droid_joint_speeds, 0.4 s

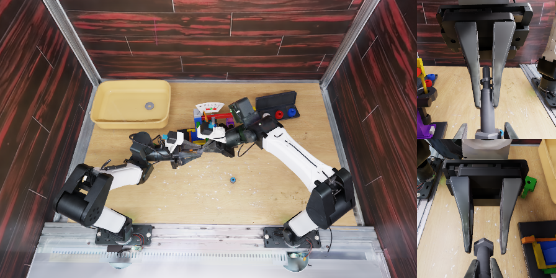R joints 33 90 77 -44 -45 -45, 249 5 229, -6 80 -59, 100 6 -3, 12. L joints -23 87 28 60 64 -2, 249 38 208, 6 -100 0, -100 -6 2, 33. Camera -137 -15 981, 49 2 -87, 2 -100 -1

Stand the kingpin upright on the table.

[0.00, 0.00, -0.01, 0.01, 0.00, 0.00, 1.00, 0.21, -0.09, -0.09, 0.00, 0.21, -0.01, 0.65]
